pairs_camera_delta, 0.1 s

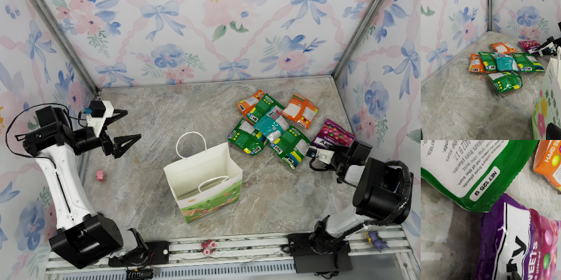R 473 40 1044, -1 -35 94, 20 -92 -34, 30. L -225 -41 721, 82 -34 45, 54 73 -42, 92. Camera 970, -2 -49 -87

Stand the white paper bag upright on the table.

R: position x=-1 y=+10 z=-5 rotation rx=-0.9 ry=-0.2 rz=+0.3 grip=-1 | L: position x=+0 y=+0 z=+0 rotation rx=+0.1 ry=+0.0 rz=+0.0 grip=+1
